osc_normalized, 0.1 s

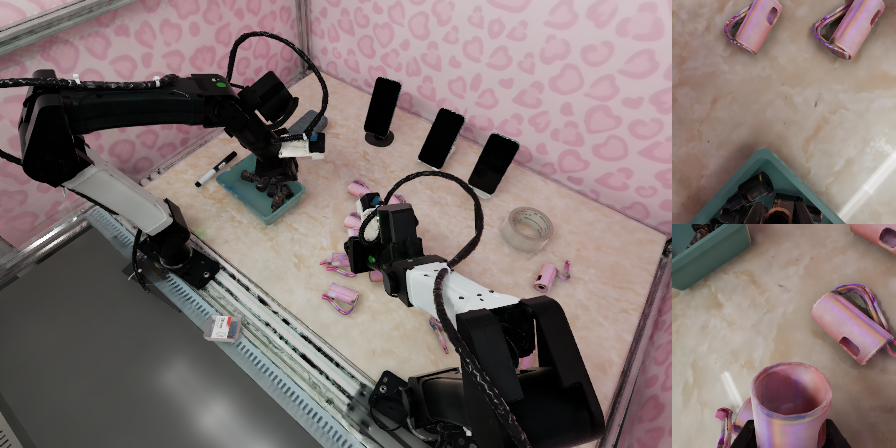R 208 -37 69, 31 68 -66, 76 -59 -26, 31. L 257 157 136, 34 -27 -90, -84 -52 -16, 13. Camera -169 -224 733, 49 31 -81, 53 -84 0

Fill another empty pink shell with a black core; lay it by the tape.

[0.041, -0.041, -0.006, 0.065, -0.011, -0.042, 1.00, 0.016, -0.041, 0.013, -0.081, -0.006, 0.071, 1.00]
